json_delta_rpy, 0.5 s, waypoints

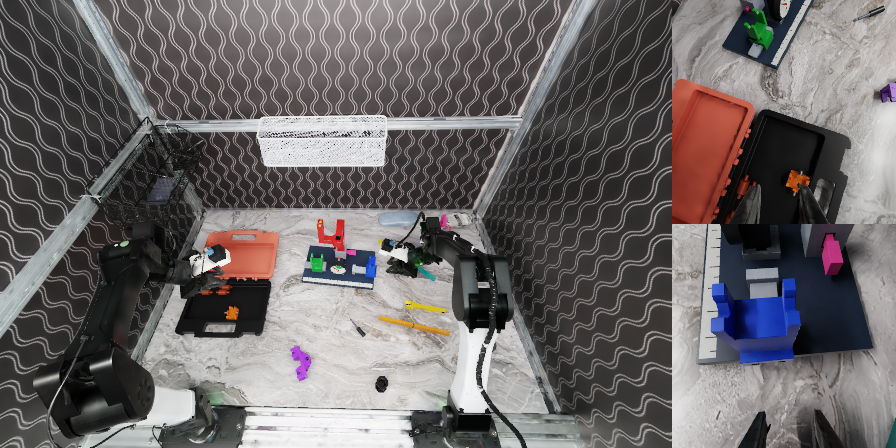R 448 -193 47, 16 66 -74, 98 -20 4, 29. L 296 287 222, 33 -54 -78, -92 -36 -14, 27. Camera -82 -44 870, 66 4 -75, 3 -100 -3

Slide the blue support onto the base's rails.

{"right": {"position": {"x": -8.5, "y": 19.6, "z": -9.6}, "rotation": {"roll": 2.3, "pitch": 1.6, "yaw": 5.0}, "grip": 0.30}, "left": {"position": {"x": -0.2, "y": -0.2, "z": 0.6}, "rotation": {"roll": -0.3, "pitch": 0.5, "yaw": -0.4}, "grip": 0.28}}
